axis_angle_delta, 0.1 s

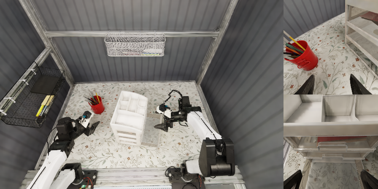R 266 -149 179, 13 88 -45, 98 -17 -5, 96. L 281 234 162, 78 -46 -42, -57 -79 -20, 61. Camera -118 -56 886, 63 -1 -77, -2 -100 -1

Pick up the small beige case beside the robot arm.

right position: 0.3 0.1 0.7; rotation: 0.27 -0.94 -0.23 1.6; gripper: 9.7
left position: 0.3 0.7 -3.3; rotation: -0.93 -0.02 -0.36 5.0; gripper: 6.2
